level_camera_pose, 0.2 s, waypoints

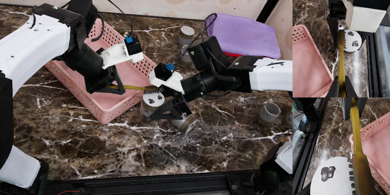R 128 574 456, -78 61 -16, -17 5 98, 55. L 35 520 458, 70 71 8, 23 -13 -96, 10. Camera 703, 15 76 64, 98 -19 0
R532643364422561484483505598055 L509630364570571508523487404010

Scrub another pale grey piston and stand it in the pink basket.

R531642366420559486484501599014 L507632363568573506525485404000
